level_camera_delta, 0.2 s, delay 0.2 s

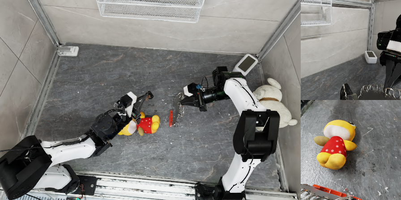R 147 763 379, -88 47 -6, -7 -1 100, 2. L -15 677 356, 69 -10 72, 72 2 -69, 2. Camera 924, 1 89 46, 100 -1 0

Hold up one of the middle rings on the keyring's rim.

R473445490527523515498 L508490495504498497498
